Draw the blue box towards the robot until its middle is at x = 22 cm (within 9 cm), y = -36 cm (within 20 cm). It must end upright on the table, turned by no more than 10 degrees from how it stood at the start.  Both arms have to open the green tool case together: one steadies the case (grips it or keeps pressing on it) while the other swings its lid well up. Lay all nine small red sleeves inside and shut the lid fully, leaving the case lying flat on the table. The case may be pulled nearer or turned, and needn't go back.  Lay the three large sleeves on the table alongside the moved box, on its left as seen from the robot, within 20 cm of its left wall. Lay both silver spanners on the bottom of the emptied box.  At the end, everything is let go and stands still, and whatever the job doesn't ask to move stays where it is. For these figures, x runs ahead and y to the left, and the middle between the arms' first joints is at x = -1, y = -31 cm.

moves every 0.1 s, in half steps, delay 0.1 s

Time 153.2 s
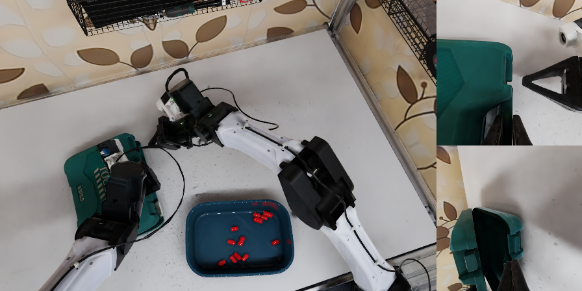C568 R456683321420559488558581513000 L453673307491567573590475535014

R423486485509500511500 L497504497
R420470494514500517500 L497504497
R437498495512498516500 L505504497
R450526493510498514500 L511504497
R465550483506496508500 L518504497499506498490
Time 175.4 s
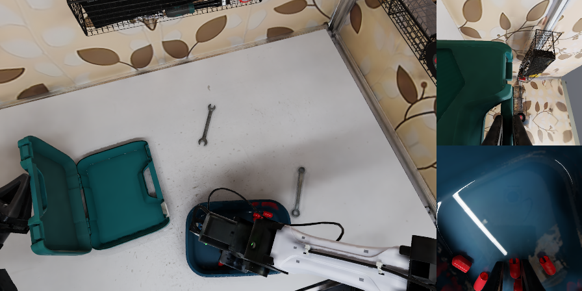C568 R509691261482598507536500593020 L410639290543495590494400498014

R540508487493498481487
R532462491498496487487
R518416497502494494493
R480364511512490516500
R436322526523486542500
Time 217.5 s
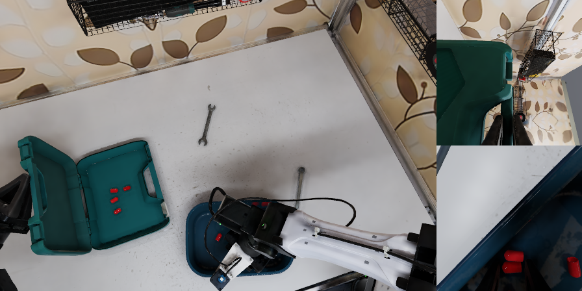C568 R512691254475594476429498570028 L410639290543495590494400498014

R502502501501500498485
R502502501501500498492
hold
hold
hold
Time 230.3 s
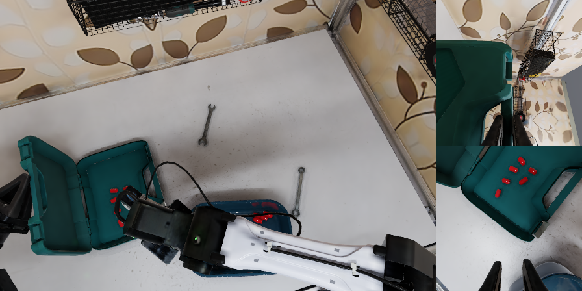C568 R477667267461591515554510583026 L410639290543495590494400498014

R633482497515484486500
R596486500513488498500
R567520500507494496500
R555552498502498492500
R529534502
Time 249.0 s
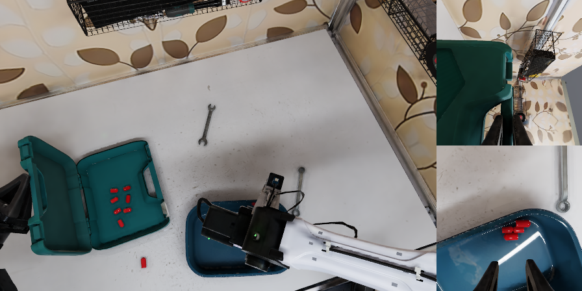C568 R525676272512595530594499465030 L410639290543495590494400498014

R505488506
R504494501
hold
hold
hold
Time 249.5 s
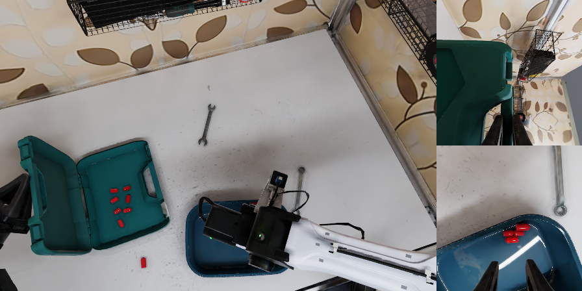C568 R525674274512594532593501464030 L410639290543495590494400498014

hold
hold
R486524506500500506500
R473548515503500511500
R479572513501500509500
R492590506499498502500
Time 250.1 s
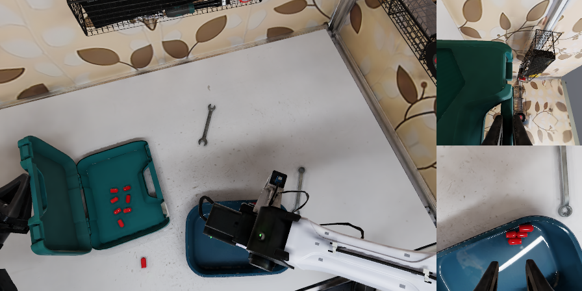C568 R524676275510594533593504463030 L410639290543495590494400498014

R498584501499498498500
R496572499499498498500
R496554501498496499500
R501546498497496497500
R503534497
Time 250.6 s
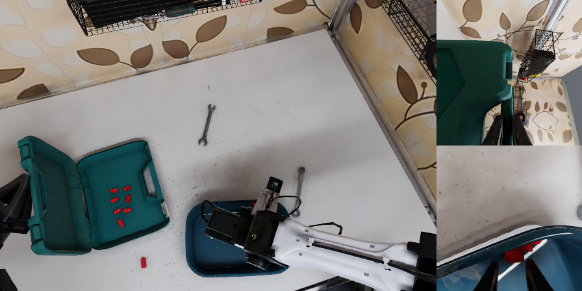C568 R525688275511594533593502462030 L410639290543495590494400498014

R501528498
R501522496
R503522497
R503520497
R503520497
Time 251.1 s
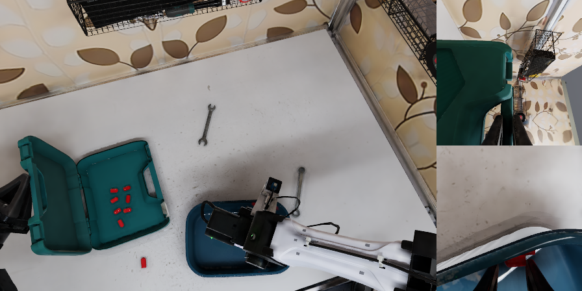C568 R525689275511594533593502463030 L410639290543495590494400498014

R506518495
R503512497
R501506498
hold
hold
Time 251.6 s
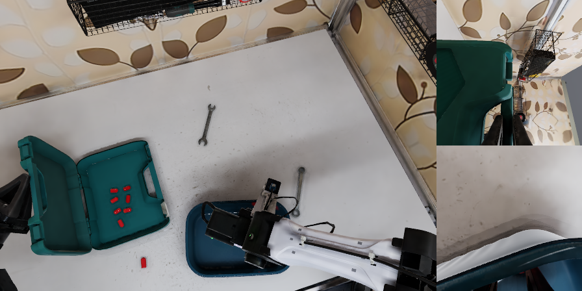C568 R526691275512594532593500464030 L410639290543495590494400498014

hold
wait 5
R499500498499502502488
R499500498499502502488
R501500498500502500493
hold
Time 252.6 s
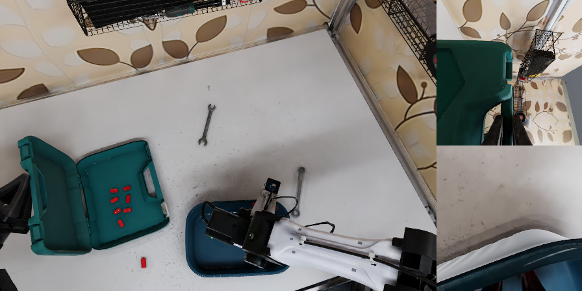C568 R525691275512594532593501464020 L410639290543495590494400498014

hold
hold
R517460484490490491481
R536418471481480482481
R511370476483474495485
R477334493488472517485
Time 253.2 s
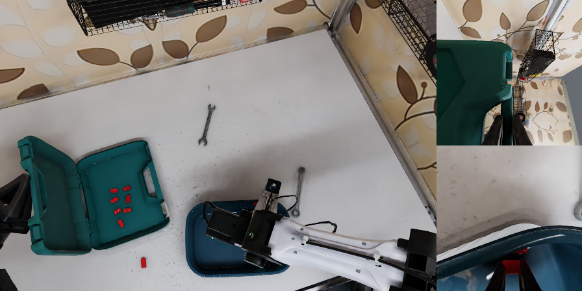C568 R527687272515595527594495468015 L410639290543495590494400498014

R430360489490466524485
R403402477487462521490
R379458457484456510490
R365494442482452505490
R360508438482452505490
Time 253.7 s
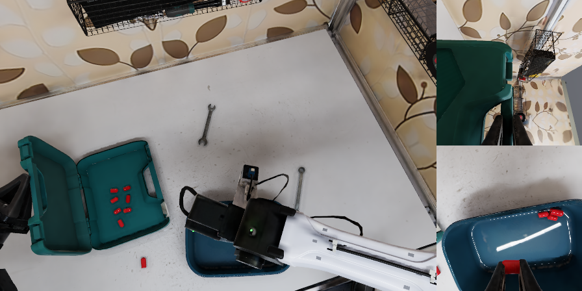C568 R508667270495598521599508486015 L410639290543495590494400498014

R357504440483454507490
R347494447485456514490
R335490450488458519490
R336500461492464525490
R342512471498470529490
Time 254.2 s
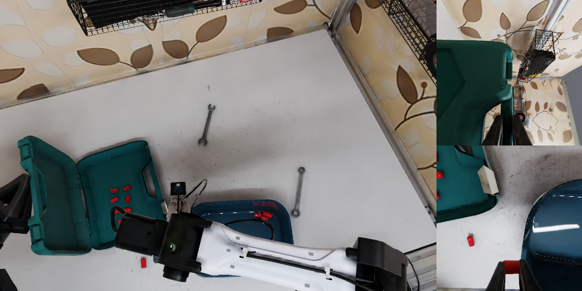C568 R477671260484598508598515511015 L410639290543495590494400498014

R402552478499478516490
R449582482500486506490
R485580487500490500490
R494568492500492500490
R492546493502494501490
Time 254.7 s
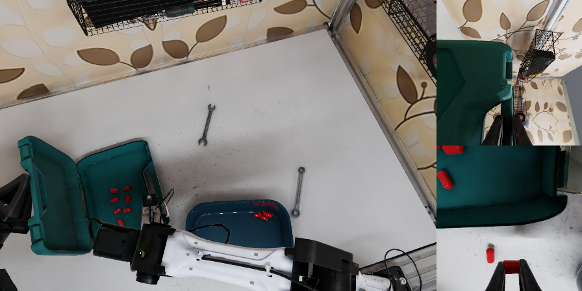C568 R465685257481598503597518519015 L410639290543495590494400498014

R491530495503494503490
R491516495503494503490
R493508496503494503490
R491502495503494503517
R491500495503494503517
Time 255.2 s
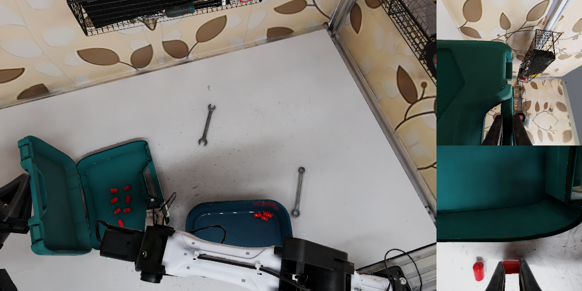C568 R465691257482598503597517519016 L410639290543495590494400498014

R493500496503494503515
R493500496502494501500
R495500496
R495498496
R516456495500498494500
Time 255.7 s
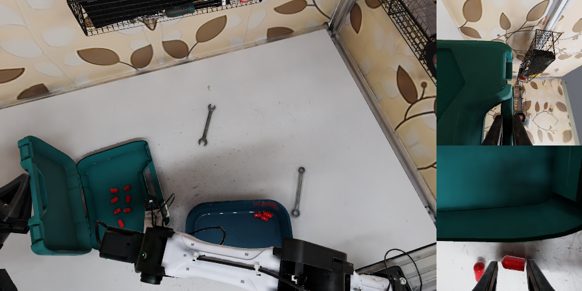C568 R465691256482598503596517521032 L410639290543495590494400498014

R540412493499498489500
R546368501506490495495
R545330512512482508495
R551334526523464513500
R557360538531450514500
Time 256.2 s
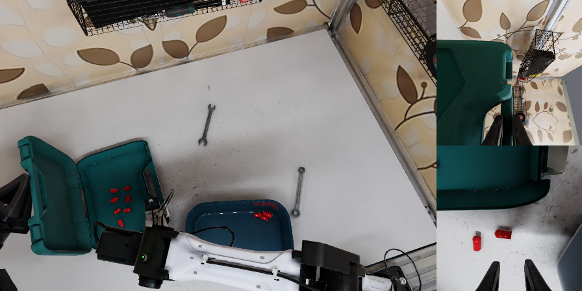C568 R470679255484599503595514528027 L410639290543495590494400498014

R587414550539436503500
R610460557542428492500
R620478566545424491494
R613472568547420496494
R607464568548418500495
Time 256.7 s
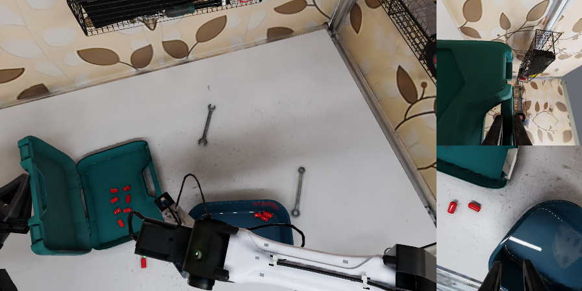C568 R490668261484598513575504566023 L410639290543495590494400498014

R603462567547416502500
R597464567547420504500
R592466568549422504500
R579480562544440507500
R569492556539456510500
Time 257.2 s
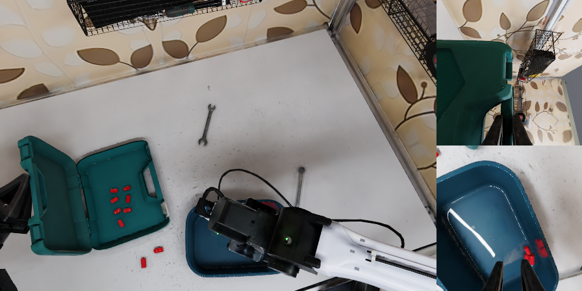C568 R515667272477594525537484592020 L410639290543495590494400498014

R552522537524474505500
R542546521513486500500
R517532512506492502500
R501508509505496506500
R488486513505500510500
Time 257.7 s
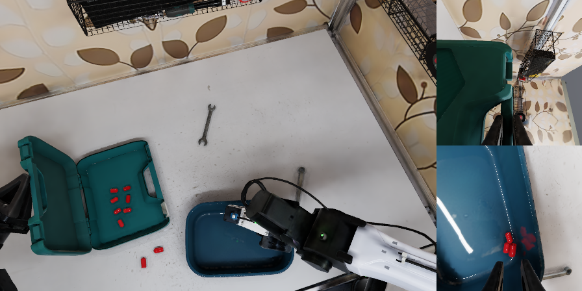C568 R527675275477593530522475594020 L410639290543495590494400498014

R488486511505502512500
R491486510503502509500
R493488508503502509500
R496490505502502507500
R497490503502502507500
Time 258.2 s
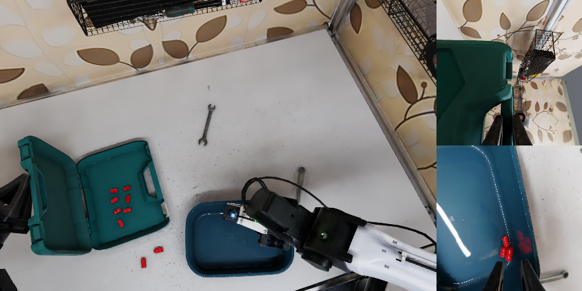C568 R525674277474591532522474594020 L410639290543495590494400498014

R500494500
hold
hold
hold
hold
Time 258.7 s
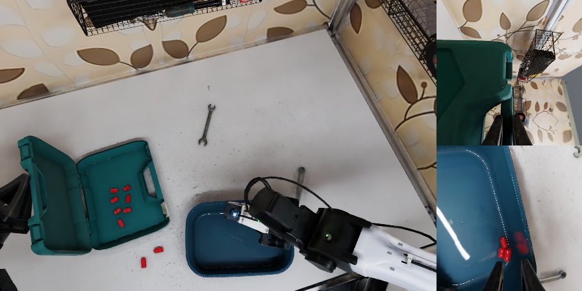C568 R525673277472590533523473594020 L410639290543495590494400498014

hold
R490516512503500505500
R479532521507500512500
R487558517506500508500
R493576508502500501500
R497570503
R497556503501498498500
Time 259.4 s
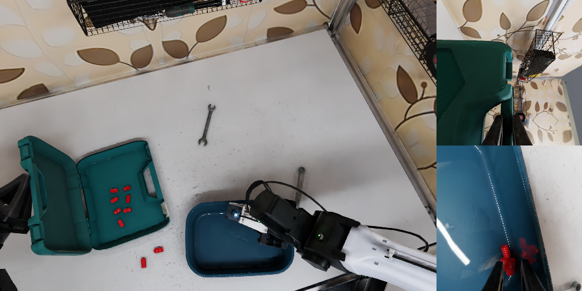C568 R526683278471590533524473593020 L410639290543495590494400498014

R497540503500498500500
R497532503501498498500
R498522501
R498514499
R498508499
